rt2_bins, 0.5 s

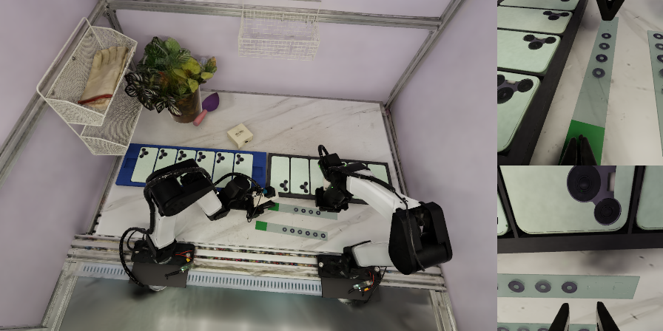R 187 -232 41, -3 0 -100, -4 -100 0, 21. L 196 -46 14, 16 -86 -48, -98 -17 -1, 2. Camera -158 34 919, 49 1 -87, 7 -100 2

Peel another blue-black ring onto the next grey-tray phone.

0 125 133 117 128 129 128 200 128 128 128 128 126 129 250
